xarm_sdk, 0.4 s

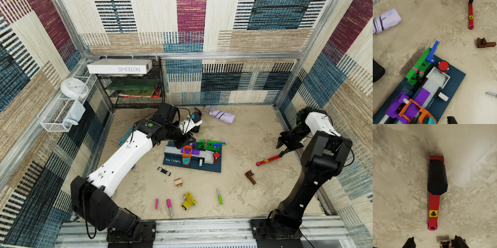R 336 -421 89, -9 25 -96, -94 -35 0, 37. L 308 44 260, 28 -67 -69, -91 -40 2, 24. Camera -109 69 863, 63 0 -78, -2 -100 -1
right.set_servo_cartesian([335.7, -420.9, 89.3, 180.0, 15.4, -69.6])
right.set_gripper_position(355)
left.set_servo_cartesian([307.5, 44.5, 260.0, 178.4, -46.4, -65.0])
left.set_gripper_position(233)

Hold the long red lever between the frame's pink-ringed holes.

right.set_servo_cartesian([339.5, -418.4, 60.7, 181.2, 14.5, -70.7])
right.set_gripper_position(360)
left.set_servo_cartesian([307.6, 44.5, 260.2, 178.5, -46.4, -65.1])
